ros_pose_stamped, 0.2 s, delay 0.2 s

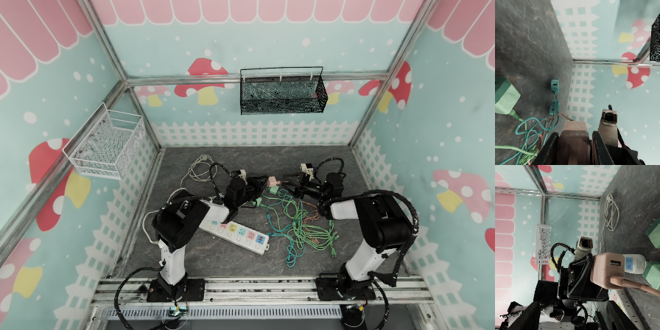R 361 -112 186, 39 92 -3, 6 -6 -100, 59. L 392 -33 145, 66 -73 -18, 11 -14 98, 26. Camera -125 43 879, 64 0 -77, -1 -100 -1
right_pose: {position: {x: 0.3606, y: -0.1116, z: 0.1862}, orientation: {x: -0.707, y: 0.116, z: -0.167, w: 0.677}}
right_gripper: {position: 0.0594}
left_pose: {position: {x: 0.3921, y: -0.0326, z: 0.1454}, orientation: {x: 0.718, y: 0.274, z: 0.235, w: 0.596}}
left_gripper: {position: 0.0257}

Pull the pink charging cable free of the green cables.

right_pose: {position: {x: 0.3744, y: -0.1058, z: 0.1738}, orientation: {x: -0.704, y: 0.153, z: -0.125, w: 0.682}}
right_gripper: {position: 0.0601}
left_pose: {position: {x: 0.3958, y: -0.0291, z: 0.1678}, orientation: {x: 0.661, y: 0.296, z: 0.266, w: 0.636}}
left_gripper: {position: 0.0000}
